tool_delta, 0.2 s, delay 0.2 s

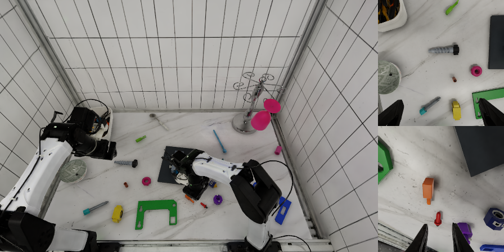R 30 838 331, 9 99 -9, 58 2 81, 33. L -341 662 429, 4 94 34, 99 1 -13, 94. Camera 893, -1 76 65, 100 1 0

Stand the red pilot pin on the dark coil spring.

R481496498499498507501 L500500500500500500500
